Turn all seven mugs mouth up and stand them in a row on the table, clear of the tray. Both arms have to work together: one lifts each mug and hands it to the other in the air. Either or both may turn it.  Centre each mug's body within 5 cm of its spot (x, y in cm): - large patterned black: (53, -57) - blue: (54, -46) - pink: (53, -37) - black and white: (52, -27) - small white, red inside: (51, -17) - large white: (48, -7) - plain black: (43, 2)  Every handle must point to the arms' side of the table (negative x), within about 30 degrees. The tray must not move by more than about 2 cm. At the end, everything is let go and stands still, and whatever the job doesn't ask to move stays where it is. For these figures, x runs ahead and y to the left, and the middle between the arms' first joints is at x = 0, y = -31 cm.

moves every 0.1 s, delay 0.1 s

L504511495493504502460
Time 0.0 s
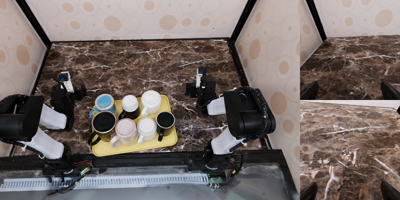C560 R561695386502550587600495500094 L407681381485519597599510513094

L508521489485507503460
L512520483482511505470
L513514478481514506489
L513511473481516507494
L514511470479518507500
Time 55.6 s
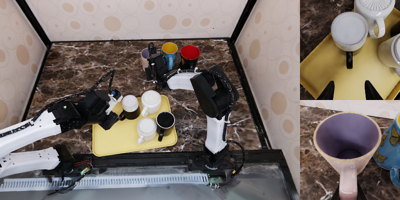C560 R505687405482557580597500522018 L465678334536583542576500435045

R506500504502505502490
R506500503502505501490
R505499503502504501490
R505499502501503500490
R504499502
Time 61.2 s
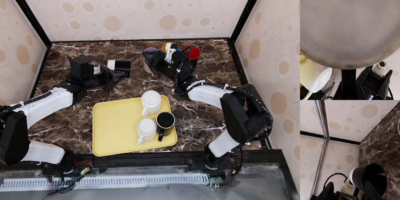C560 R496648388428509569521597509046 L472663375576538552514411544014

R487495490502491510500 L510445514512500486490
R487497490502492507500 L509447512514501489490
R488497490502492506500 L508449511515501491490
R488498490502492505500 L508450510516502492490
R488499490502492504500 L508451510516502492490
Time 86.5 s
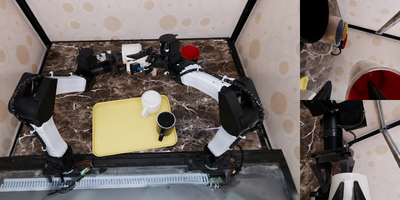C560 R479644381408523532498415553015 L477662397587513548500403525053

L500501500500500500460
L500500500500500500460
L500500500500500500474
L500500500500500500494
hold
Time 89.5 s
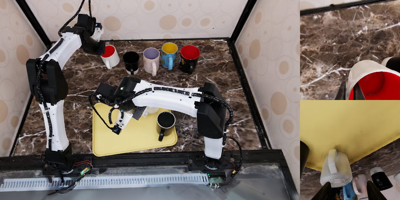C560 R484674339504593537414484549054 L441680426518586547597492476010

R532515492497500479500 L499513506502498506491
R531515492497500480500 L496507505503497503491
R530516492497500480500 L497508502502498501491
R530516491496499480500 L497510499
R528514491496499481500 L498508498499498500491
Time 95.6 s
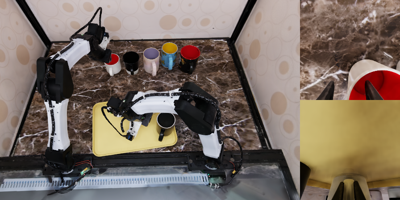C560 R495699342521591536413501548015 L442692426511589544597501475045

R472421520510498533490 L506429480499498491500
R466417529507498543490 L516423471494492475500
R464420536503498549490 L524428462490487461500
R463426542502496552490 L527446454485485453500
R460428542502494554490 L525459455482483451500
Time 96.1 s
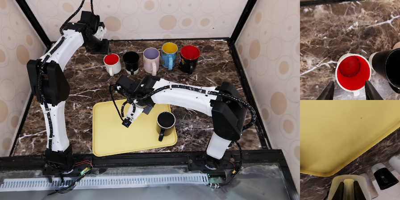C560 R491676349487591539420467550015 L447671420527587542596479482045

R459428539503492556490 L523468457480483450500
R459425538504491557490 L524467462482483449500
R461421538506490558490 L525461466486484449500
R462413539509490560490 L525453469489484449500
R467414537510491558490 L524453468490485451500
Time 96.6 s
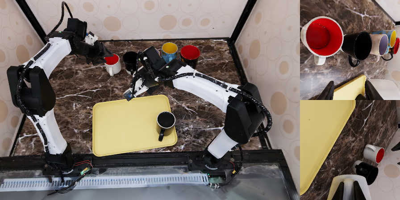C560 R487664365444576533448437558015 L453666403562571533570430517045

R472415535512492556490 L521458465490486454500
R475422529512492549490 L517465468492489461500
R478431524513492542490 L514470474494492468500
R479441517513492533490 L511473483497495476500
R482448512513492527490 L509477487499498482500
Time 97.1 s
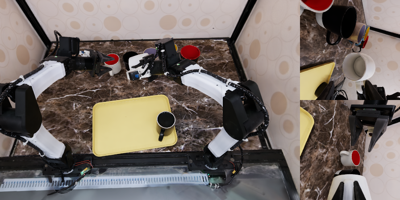C560 R483655377418546534483424562015 L458661390581544539528413541045

R485451507514493522490 L506480490501500487500
R487451505515493519490 L504483491503501491500
R489452503515494516490 L504485492504502494500
R489454502515494514490 L503486493504502496500
R490456502515494513490 L503488493504502497500
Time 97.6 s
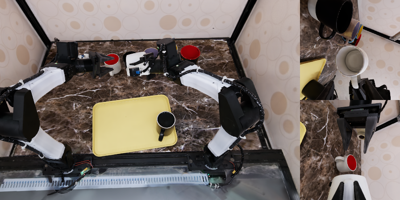C560 R482654379413538532490424564015 L459659389584536541516412545045

R491456502516495513490 L503489492504502497500
R491458503515495512490 L502489492504502497500
R493461504515497511490 L502490493504503498500
R495466505513498509490 L502493497503502498500
R497471505512499507490 L501498499
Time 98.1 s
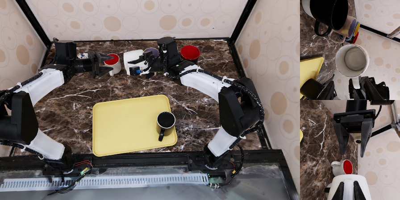C560 R480650378410532529492421561015 L459656387585533542514411542045

R498476505510500506490
R499480504508501504490 L500502499
R499484503506501503490
R500488502504501502490
R500491501503501501490
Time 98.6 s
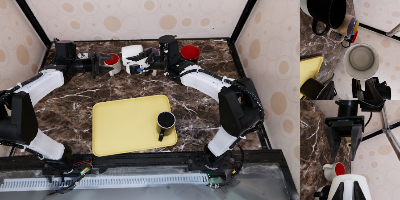C560 R479645379408524530496416555015 L460656387586532541514410541045

R500493501
R500495501
R501496501
R501498502
R500498502
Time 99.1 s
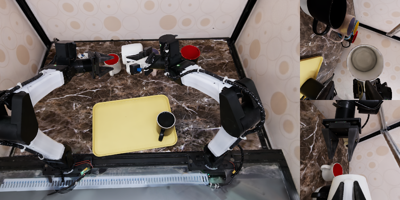C560 R479644379408523531497415553015 L460656387586532541514410541045

hold
hold
R501502500
R501503500
R500503499
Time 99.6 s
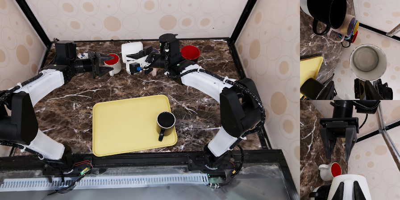C560 R479643380408522532498415552015 L460656387586532541514410541045

R500503499
R500503499
R501503499 L512504506500500501508
R500503499 L523509511500500501508
R500503499 L532513517500500501505
R500503499 L533516524
R501503500 L528513528500496501500
R501503500 L525506528502496500500
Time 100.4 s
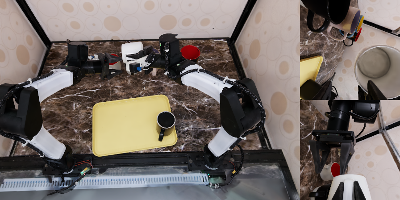C560 R479643380408523532498415552015 L470661388587534537516411543053

R500502500 L517501522503496500500
R500502499 L511500517503497500500
L507499512
L506498510
L505498509
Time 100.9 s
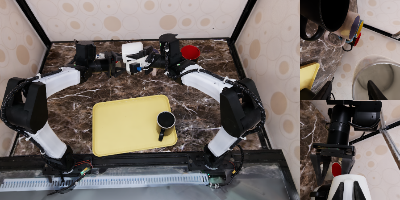C560 R479643380408523532497415553015 L475662393585534540515411543053

L505498509
L505498508
L505498508
L504499507
L502499504
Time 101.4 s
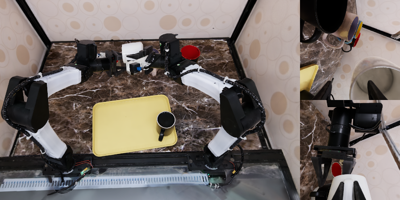C560 R479643380408523532497415553015 L476662394585534541515411542053

L501498502
L500498501
L500498501
hold
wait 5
L500499500500501500460
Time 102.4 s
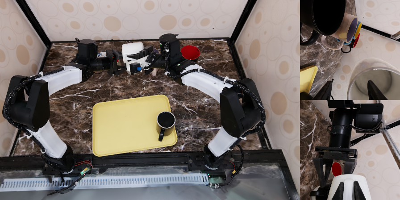C560 R480643380408523532497415553015 L476662395585533541515410541053

L500500500500501500460
L500501499500501500473
L500503498499501500492
L500502497
L501501497
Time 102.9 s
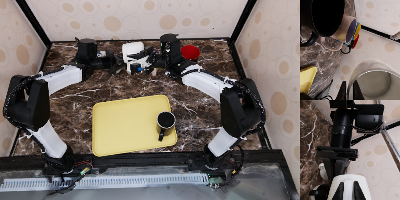C560 R480643380408523533497414552015 L476662396584533542515410541009

L501501497
L501501497
L501501497
L501501497
L501501497
L501501497
L501501497
L501501498
L501501498
L501501498
L501501498
L501500498
L501500498
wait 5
R501518495493499496540 L497490504504498498492
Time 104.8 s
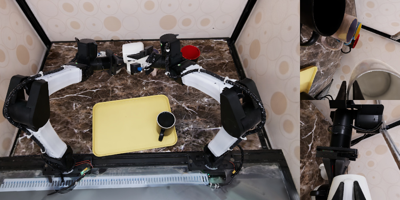C560 R480643380408523532497415553015 L476662395585533541515410542009

R503536489486498492540 L493480510507496497492
R514538482485499490530 L489483511505496499492
R525539475485499487500 L484484515505495501492
R540540461487500480500 L474488517505496507492
R551539450490501474500 L464490520504496511493
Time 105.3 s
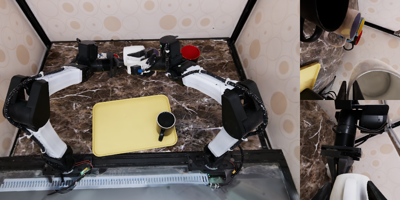C560 R482646376409529530493418557054 L476664393586535537518411541008

R552546439493501463500 L453489523506497518493
R549559432494500454500 L448491521507499523493
R545572426494499446500 L442497516507502531493
R545579421493497440500 L436504511506504537493
R550577424495498439500 L424505512507504545493
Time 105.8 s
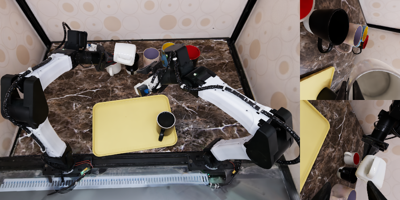C560 R493648354423555532465422551054 L462660398579550536540414530008

R555570429498499439500 L414504513507505550493
R557558437501500442500 L407499515509504554493
R558549444503501444500 L404496515510504556493
R555541450505502447500 L403493519512503558493
R551539453506501448500 L403489526515501559493
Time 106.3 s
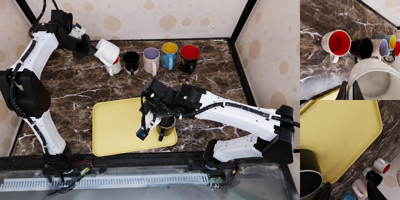C560 R499664325461587529423451542054 L437657406548578540583444509008

R548536459506500451500 L411499528515498557493
R546529466507500454500 L418508528515496554493
R543521478507501461500 L437531522511494544493
R540515485507501467500 L453546517508493536493
R539510495506501473500 L465542513507492527493
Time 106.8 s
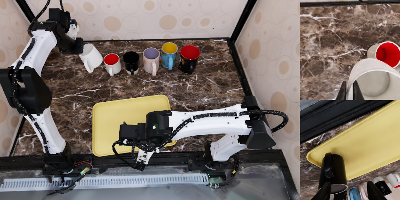C560 R501674307494594533408482534054 L417667412507588547600496493008

R538506500506501476500 L476528515510492521493
R536504505505501479500 L480511519512491515493
R535503506504500480500 L481507519511489511493
R534503507504500481500 L479504515509488509493
R534503507504499481500 L478506511507488508493
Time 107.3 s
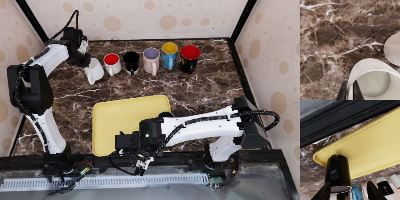C560 R502676305500594535407486535054 L418684411497588547599510487008

R533503507503499481500 L477504508505488508493
R533503506503499481500 L477501507504488508493
R531503505503499482500 L477498507504488508493
R528501504502499485500 L477498505503488508493
R524500503501499488500 L476500503502488508493
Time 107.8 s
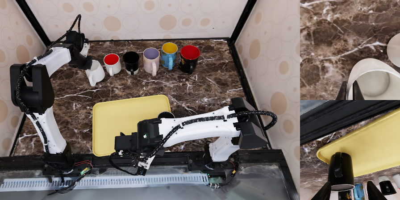C560 R505676306506593537407492535054 L418688412496588547599511487008

R520500502501499490500 L476503501501488508493
R516500501500499492500 L479507500500489507493
R512501501500499495500 L482510499499491507493
R508502500500500497500 L482510498498491507493
R504501500 L481510498498490507493
